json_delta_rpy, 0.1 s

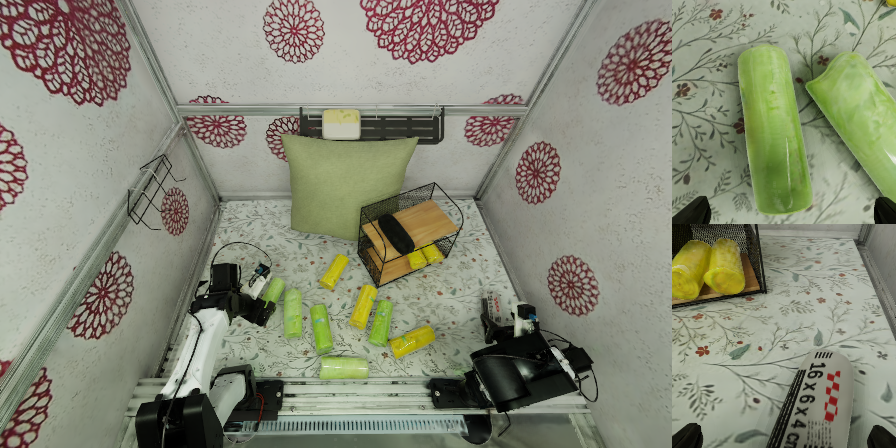R 184 -426 86, 92 10 -38, 11 -99 -1, 92. L 229 285 97, 41 -24 -88, -49 -87 1, 92. Camera -115 61 898, 63 -1 -78, -1 -100 0

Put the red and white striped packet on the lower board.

{"right": {"position": {"x": -3.3, "y": -0.4, "z": -10.4}, "rotation": {"roll": -0.2, "pitch": -0.6, "yaw": 0.0}, "grip": 0.99}, "left": {"grip": 0.99}}
